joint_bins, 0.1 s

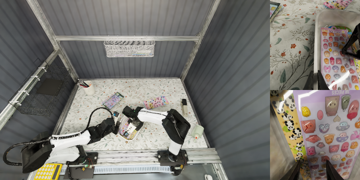R joints 52 100 63 -47 3 -89, 203 -54 34, 9 5 -99, 63 77 10, 46. L joints -55 70 24 4 -13 -19, 216 67 66, 60 -46 -65, -53 -84 10, 6. Camera -126 -47 876, 64 -1 -77, -2 -100 0

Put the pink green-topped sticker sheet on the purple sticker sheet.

128 129 129 128 128 130 132 128 128 128 128 128 128 0
